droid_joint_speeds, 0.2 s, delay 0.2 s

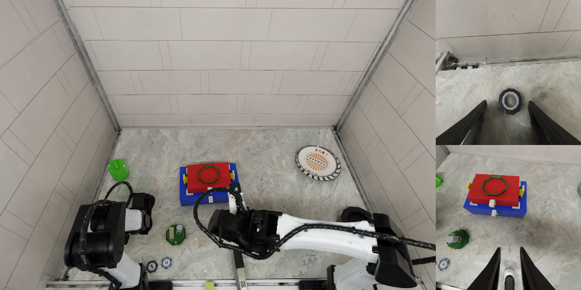R joints 74 91 70 -45 40 55, 202 7 172, 70 12 -71, 18 -98 0, 29. L joints 6 91 23 -6 -56 -71, 202 460 20, 7 84 -54, 100 -10 -2, 67. Camera -122 66 886, 65 -1 -76, -1 -100 1

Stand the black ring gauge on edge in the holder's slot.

[0.00, 0.00, 0.00, 0.00, 0.00, 0.00, 0.69, 0.01, 0.01, -0.02, 0.06, 0.01, 0.04, 0.25]
